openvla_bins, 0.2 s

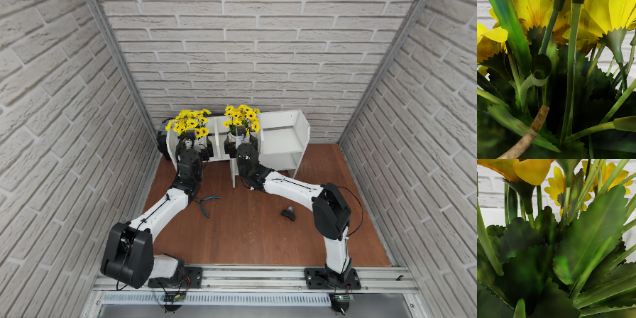R 2 -94 823, -13 -74 66, 99 -11 7, 90. L -175 -78 792, -12 -76 64, 99 -9 8, 89. Camera 885, 0 -64 -76

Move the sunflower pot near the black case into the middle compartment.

133 143 116 127 129 127 196 134 141 114 129 128 128 193
